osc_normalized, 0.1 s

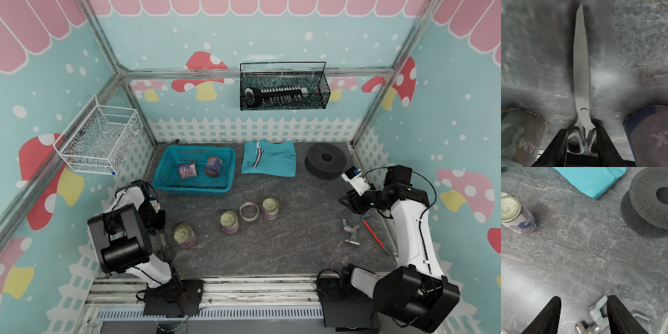R 266 -317 208, 51 36 -78, 57 -82 0, 41. L 201 401 54, -16 -5 -99, 27 -96 0, 29. Camera -118 42 881, 62 -1 -79, -1 -100 1

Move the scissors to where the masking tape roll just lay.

[0.000, 0.000, 0.000, 0.000, 0.000, 0.000, 0.11, -0.010, -0.008, -0.043, -0.003, -0.001, 0.014, 0.09]
